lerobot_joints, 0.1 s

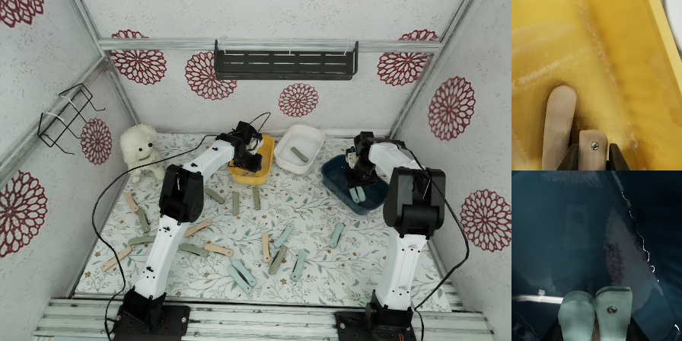R joints -4 125 98 -59 5 -10, 448 -342 41, 15 -10 -98, 11 -99 12, 46. L joints -23 148 130 -46 11 -2, 536 31 33, 32 -39 -87, -46 -86 21, 23. Camera -102 6 792, 63 3 -77, 3 -100 -1
{"right_j1.pos": -3.8, "right_j2.pos": 124.8, "right_j3.pos": 98.0, "right_j4.pos": -58.9, "right_j5.pos": 4.7, "right_j6.pos": -10.1, "right_grip.pos": 48, "left_j1.pos": -23.1, "left_j2.pos": 148.2, "left_j3.pos": 130.4, "left_j4.pos": -46.3, "left_j5.pos": 10.8, "left_j6.pos": -1.9, "left_grip.pos": 24}

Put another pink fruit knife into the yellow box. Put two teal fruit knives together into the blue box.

{"right_j1.pos": -4.1, "right_j2.pos": 124.4, "right_j3.pos": 97.3, "right_j4.pos": -55.8, "right_j5.pos": 4.2, "right_j6.pos": -8.8, "right_grip.pos": 43, "left_j1.pos": -22.6, "left_j2.pos": 147.7, "left_j3.pos": 128.1, "left_j4.pos": -37.4, "left_j5.pos": 12.7, "left_j6.pos": -2.2, "left_grip.pos": 20}
